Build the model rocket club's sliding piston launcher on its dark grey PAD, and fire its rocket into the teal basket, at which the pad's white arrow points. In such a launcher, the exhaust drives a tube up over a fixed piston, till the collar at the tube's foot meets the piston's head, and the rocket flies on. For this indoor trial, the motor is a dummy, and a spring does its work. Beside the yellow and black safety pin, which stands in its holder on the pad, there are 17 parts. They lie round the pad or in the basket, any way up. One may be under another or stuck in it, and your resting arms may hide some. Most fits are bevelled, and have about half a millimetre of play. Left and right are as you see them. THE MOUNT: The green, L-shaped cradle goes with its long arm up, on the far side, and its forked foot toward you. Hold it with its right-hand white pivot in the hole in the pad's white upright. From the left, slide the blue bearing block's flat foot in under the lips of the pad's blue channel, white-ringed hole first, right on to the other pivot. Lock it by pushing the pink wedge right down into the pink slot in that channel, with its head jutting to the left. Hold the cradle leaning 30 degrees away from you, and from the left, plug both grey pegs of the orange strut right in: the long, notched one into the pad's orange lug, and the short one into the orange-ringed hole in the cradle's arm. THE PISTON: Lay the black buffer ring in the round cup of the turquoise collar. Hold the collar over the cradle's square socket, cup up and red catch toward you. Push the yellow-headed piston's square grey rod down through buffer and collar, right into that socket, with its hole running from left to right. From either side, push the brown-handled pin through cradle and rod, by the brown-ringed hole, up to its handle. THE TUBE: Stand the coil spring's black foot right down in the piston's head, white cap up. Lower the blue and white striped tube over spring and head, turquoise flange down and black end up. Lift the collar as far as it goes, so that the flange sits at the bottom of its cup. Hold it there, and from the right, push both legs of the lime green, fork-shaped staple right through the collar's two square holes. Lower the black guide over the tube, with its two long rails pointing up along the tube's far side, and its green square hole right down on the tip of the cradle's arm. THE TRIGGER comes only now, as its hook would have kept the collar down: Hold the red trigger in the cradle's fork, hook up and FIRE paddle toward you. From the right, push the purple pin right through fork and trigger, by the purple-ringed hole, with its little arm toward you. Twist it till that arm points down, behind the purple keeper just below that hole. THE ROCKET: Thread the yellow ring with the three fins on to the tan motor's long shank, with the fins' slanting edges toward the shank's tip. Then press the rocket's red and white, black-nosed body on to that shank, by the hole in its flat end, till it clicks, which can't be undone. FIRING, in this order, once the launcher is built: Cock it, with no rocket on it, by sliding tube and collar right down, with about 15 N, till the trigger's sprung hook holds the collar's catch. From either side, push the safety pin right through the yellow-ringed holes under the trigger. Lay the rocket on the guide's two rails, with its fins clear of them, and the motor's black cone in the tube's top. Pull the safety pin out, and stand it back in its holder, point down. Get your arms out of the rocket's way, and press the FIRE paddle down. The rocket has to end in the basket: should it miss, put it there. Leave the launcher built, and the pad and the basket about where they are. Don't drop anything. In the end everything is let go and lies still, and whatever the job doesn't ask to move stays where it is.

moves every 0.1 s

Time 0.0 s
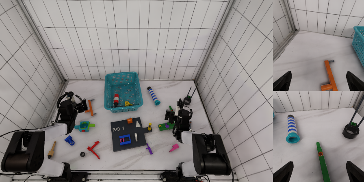C550 R563701378503546589600504495094 L402688389486538591598493518094

R500478494495500500500 L501480488493502500500
R499457488490499500500 L502461477485504500500
R498435483487499499500 L504443467480505500500
R497429478483498499500 L506440463477506499500
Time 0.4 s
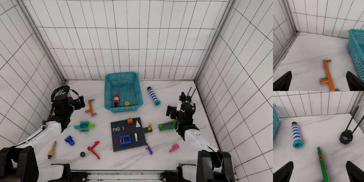C550 R563683378503548588600504495094 L403672385488544589599494516094

R495450466473497499500 L508468454468507500500
R494469457465497499500 L510494447460508500500
R492481453463497499500 L512505445459508500500
R489484451464497499500 L514503445463508500500
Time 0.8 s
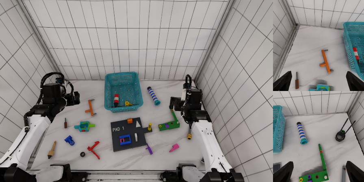C550 R562663372502564576600503495094 L405659375493565576599496512094

R490496458470497499500 L512507455470507500500
R491501460471497499500 L513508457472507500500
R492501462474498498500 L512506460474506500500
R492495467477498498500 L512500464477506500500
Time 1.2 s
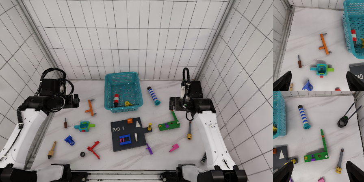C550 R558660363499581558600501499094 L408659365497581559600498508094

R494495474484499499500 L509499472483505500500
R497498476486500499500 L507502474485504500500
R497499479487501499500 L507503476486504500500
R496497483489500499500 L508500479488504500500
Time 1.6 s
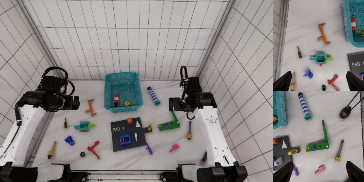C550 R557659358499588548600501500094 L410658360498587549600499505094

R496495485491500499500 L507498482490504500500
R497496485492500499500 L506498483491503500500
R497496486492500499500 L505498485491503500500
R497496488493500499500 L506498485491503500500
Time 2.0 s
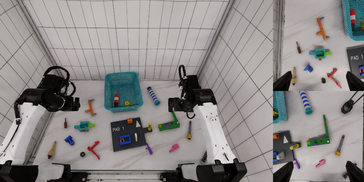C550 R556657355499591541600501501094 L412658356499591542600500503094

R498496489493501499500 L505498486492502500500
R499497491495501499500 L504499488494502499500
R500497493497501499500 L502499491496501499500
R500498494 L502499494497501499500
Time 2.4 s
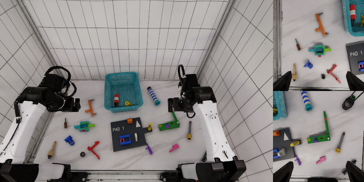C550 R555657354499593537600501501094 L413658354500593538600500501094

R500497496 L502498495
R500497497 L501498496
R500496497 L501498497
R500497498 L501499498
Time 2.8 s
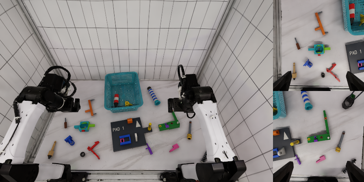C550 R555657353499593536600501500094 L413657353501593537600499501094

R500498498
hold
hold
hold
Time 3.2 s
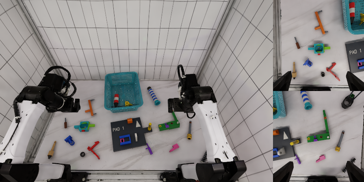C550 R555657353500593536600500500094 L413657353501593536600499501094

hold
hold
R501508512497499498479
R503517524493498497479
R504524532490498496489
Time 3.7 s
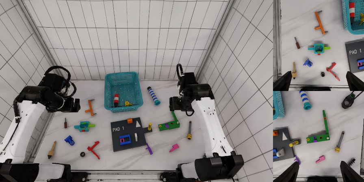C550 R555658355501594534600499500074 L413657353501593536600499501094

R505531534489497495480
R507531532490496495480
R508527530492496495489
R509529530492496495484
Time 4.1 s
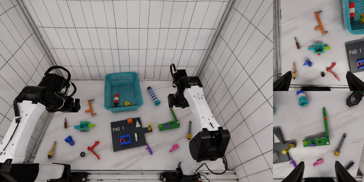C550 R555670366504598519600495504051 L413657353501593536600499501094

R510532530492496495484
R511533527491496496491
R511536525491496496500
R512537524491496496500
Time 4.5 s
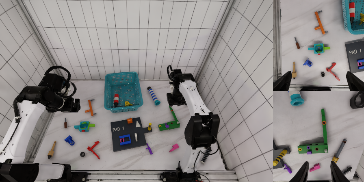C550 R557681374508599509599492507039 L413657353501593536600499501094

R511537521491496496500
R512539520490496497500
R512540517490496497500
R512539515490496497500
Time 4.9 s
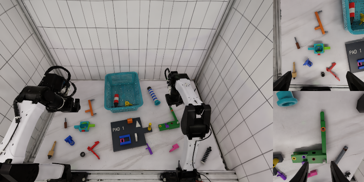C550 R559693381511599500599489511039 L413657353501593536600499501094

R510529509493496498500
R509524506494497498500
R509520504494497499500
R510521504494498499500
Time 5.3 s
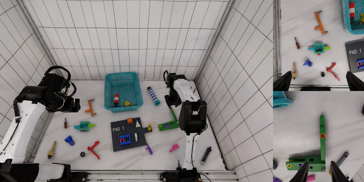C550 R560699384512599496598488514039 L413657353501593536600499501094

R509522502494498499500
R509520499494498499500
R508517500495498499500
R507516500495498499500
